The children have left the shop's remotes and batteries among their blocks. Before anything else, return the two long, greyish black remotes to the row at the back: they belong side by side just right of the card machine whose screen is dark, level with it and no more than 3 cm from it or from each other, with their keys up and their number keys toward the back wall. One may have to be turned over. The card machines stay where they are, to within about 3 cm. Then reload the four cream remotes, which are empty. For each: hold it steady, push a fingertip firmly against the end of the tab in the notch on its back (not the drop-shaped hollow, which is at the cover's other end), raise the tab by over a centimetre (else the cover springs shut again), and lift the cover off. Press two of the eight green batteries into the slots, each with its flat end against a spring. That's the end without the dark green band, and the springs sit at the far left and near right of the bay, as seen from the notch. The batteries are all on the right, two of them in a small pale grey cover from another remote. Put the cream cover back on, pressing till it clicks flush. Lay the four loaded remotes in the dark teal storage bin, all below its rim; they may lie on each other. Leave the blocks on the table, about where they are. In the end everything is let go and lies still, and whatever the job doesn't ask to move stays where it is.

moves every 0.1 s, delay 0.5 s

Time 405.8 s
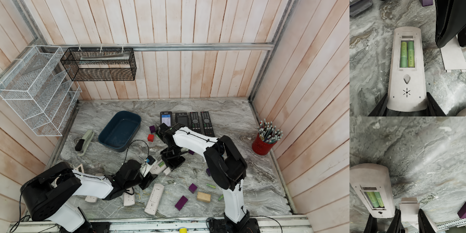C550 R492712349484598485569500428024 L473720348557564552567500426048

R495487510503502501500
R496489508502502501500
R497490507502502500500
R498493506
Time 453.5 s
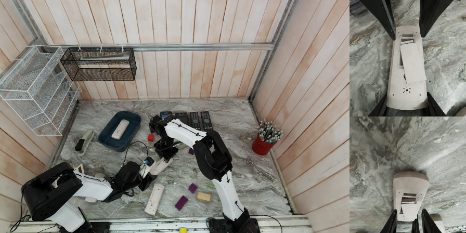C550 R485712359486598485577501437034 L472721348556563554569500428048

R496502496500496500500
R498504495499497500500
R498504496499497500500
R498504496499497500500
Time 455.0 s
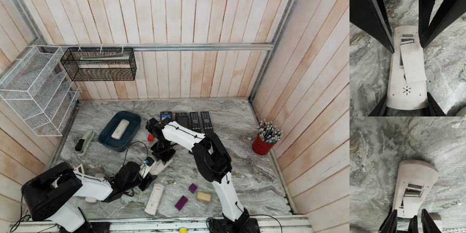C550 R483713357486598486583504444034 L472721348556563554569500428048

hold
hold
R500503499499500499500
R501506498
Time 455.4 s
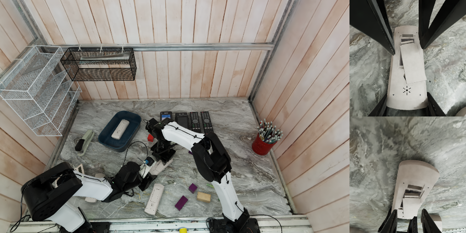C550 R483713357486598485583503444034 L472721348556563554569500428048

R501509498498500498500
R501510497498500498500
R500510497497500498500
R500508497498500498500
R500506498
R500506498
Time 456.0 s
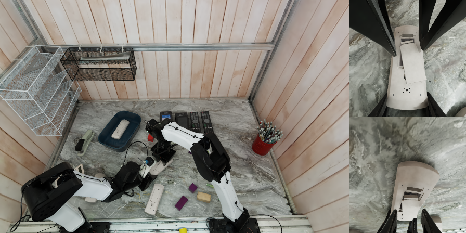C550 R483714356487598484583502444034 L472721348556563554569500428048

R500506498
R500506498
R500505498
R500505498
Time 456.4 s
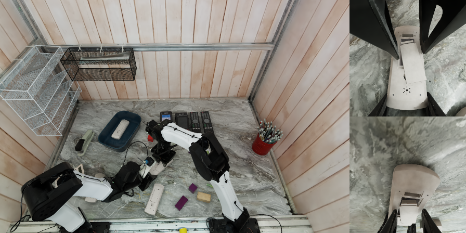C550 R483716356488598483583500444034 L472721348556563554569500428048

R500505498
R500505498
R500505498
R500505498
R500505498
R500505498
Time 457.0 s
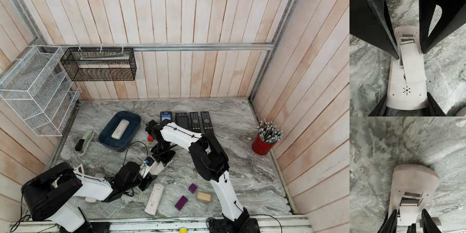C550 R483716356488598482583500444034 L472721348556563554569500428048

R500505498
R500505498499500499495
R500505498499500499495
R500505498499500499492
R500505499499500499492
R500505499499500499492
R500505500500500500492
R500505500500500500495
R500505500500500500495
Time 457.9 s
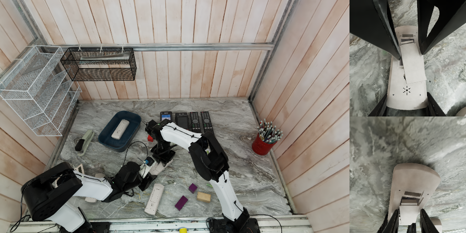C550 R483716356488598482583500445029 L472721348556563554569500428048

R500484500500501500506
R501463500
R501463500
R502466500
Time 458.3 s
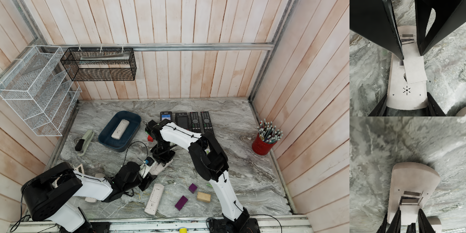C550 R483716355489598481583499445024 L472721348556563554569500428048

R518476493501507500500
R530479487501512501500
R539478485503516502500
R537473492507518505500
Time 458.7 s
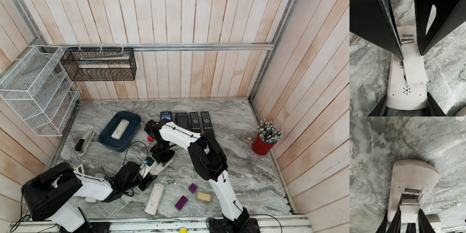C550 R482714355490597480583498445024 L472721348556563554569500428048

R523477503509516507500
R511486507508513506500
R502498510507509506500
R499504509506506505500
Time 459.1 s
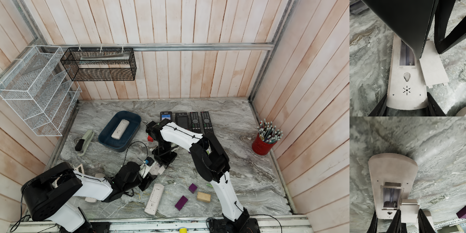C550 R488714350494597476581491442024 L472721348556563554569500428048

R499504509506504505500
R497501511507504505500
R498501510506503504500
R499499510505503504500
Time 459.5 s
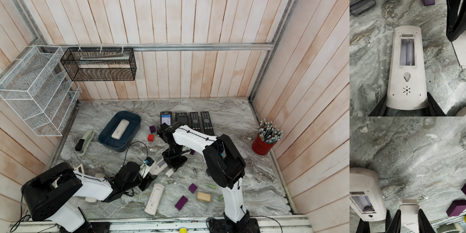C550 R497713347490597479572493431024 L472721348556563554569500428048

R499499509504503503500
R500499508504503503500
R501500507503503502500
R501500507503503502500
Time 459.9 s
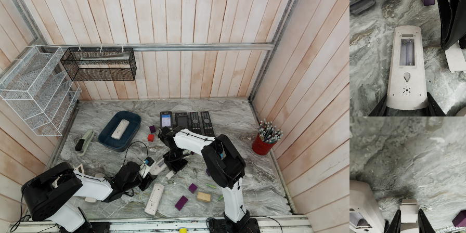C550 R497718347488597481571495430024 L472721348556563554569500428048

R501497508503503502500
R501496508503503502500
R501496508503503502500
R501496507503502502500
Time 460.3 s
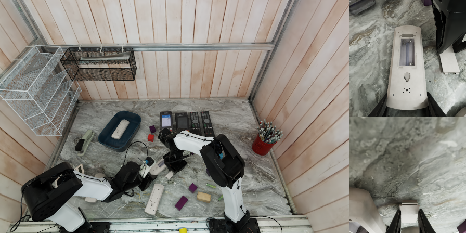C550 R496721347487598482571496430024 L472721348556563554569500428048

R501496507503502502500
R500496506503502502500
R500496505503502502500
R500496505503502502500
R500496505503501502500
R500496505503501501500
R500496505
R500496505
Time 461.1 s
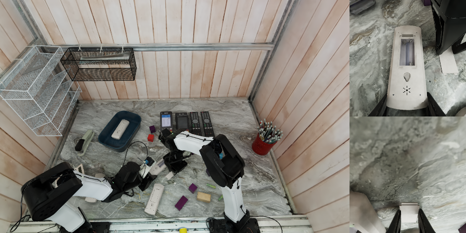C550 R496721347487598482570496429024 L472721348556563554569500428048

R500496505
R500496505
R501496504
R502496502
R502496500
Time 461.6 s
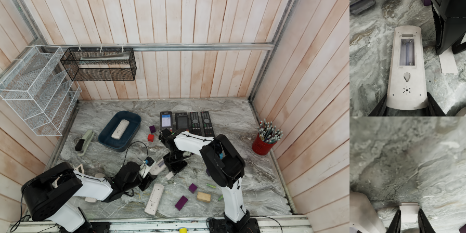C550 R496721347486597482570497429024 L472721348556563554569500428048

R502496500
R502496500
R501497499
R501497499
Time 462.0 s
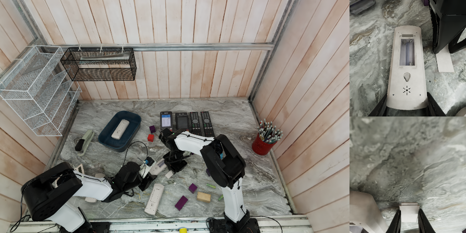C550 R496722348485598485570499428024 L472721348556563554569500428048

R500497498
R500498498
R500498498
R499499498
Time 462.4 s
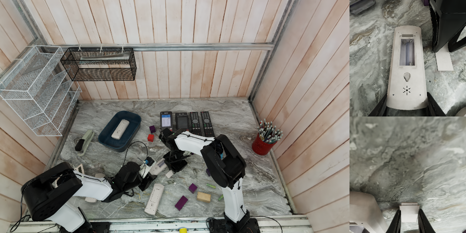C550 R496721349485598486569500428024 L472721348556563554569500428048

R499499499
R498499499
R498499500
R498499500
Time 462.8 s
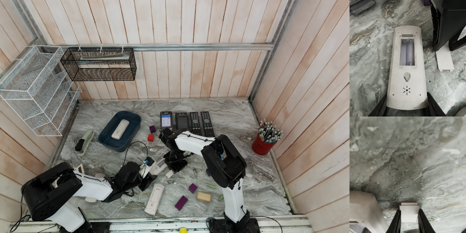C550 R497721349486598486569500428024 L472721348556563554569500428048

R498499500
R498499500
hold
hold
hold
R499499501500500501514
R499499501500500501506
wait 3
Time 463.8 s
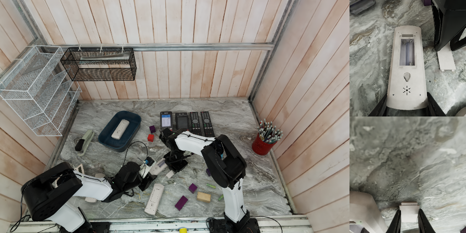C550 R497721348486598485569499428024 L472721348556563554569500428048

hold
hold
R500479501
R500458501500499500500
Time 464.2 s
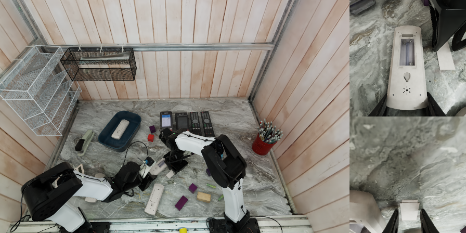C550 R497721348486598485569499428030 L472721348556563554569500428048

R501461500
R504477496
R517497494497494496500
R526506499497490495500
R532507505500482495500
R534506508502476496500
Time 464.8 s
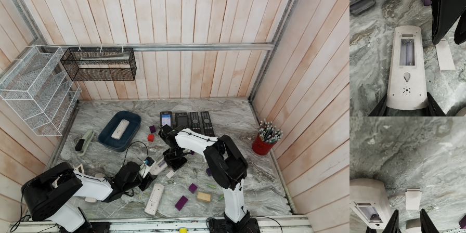C550 R495713350484598487569502428030 L472721348556563554569500428048

R538506509503471496500
R542506510504469495500
R545506511505468495500
R545506511505467494500
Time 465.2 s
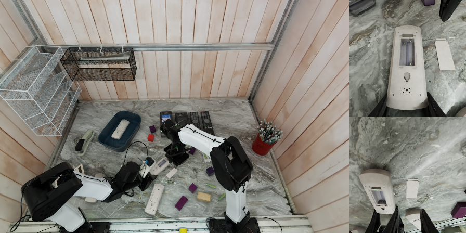C550 R498708352484598487572503431030 L472721348556563554569500428048

R545506512505466494500
R545506512504466494500
R545506512504466494500
R544506511504465495500
